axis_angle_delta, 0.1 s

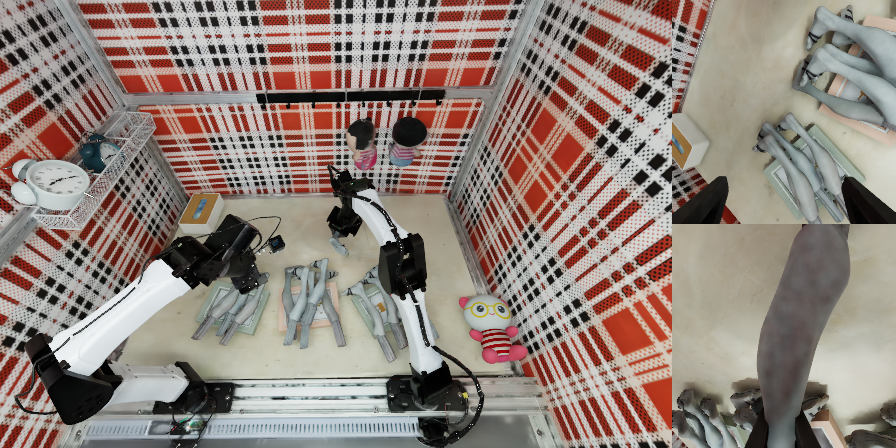R 458 -79 119, 11 30 -95, -38 -87 -32, 17. L 270 142 236, 51 -9 -85, -78 -47 -41, 79. Camera -128 -83 876, 64 1 -77, -1 -100 -2

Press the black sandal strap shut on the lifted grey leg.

right position: -4.7 1.4 4.9; rotation: 0.53 0.61 -0.59 30.4; gripper: 0.0
left position: 0.7 -6.0 6.0; rotation: 0.46 -0.48 -0.75 27.9; gripper: 8.0
